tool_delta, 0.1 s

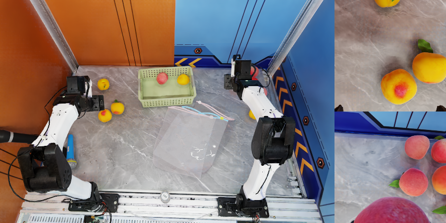R 311 771 636, 13 68 72, 99 -15 -4, 55. L -344 778 506, -5 84 54, 100 0 9, 82. Camera 933, -1 86 51, 100 1 0

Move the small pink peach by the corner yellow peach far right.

R494535497499500511496 L500500500500500500501
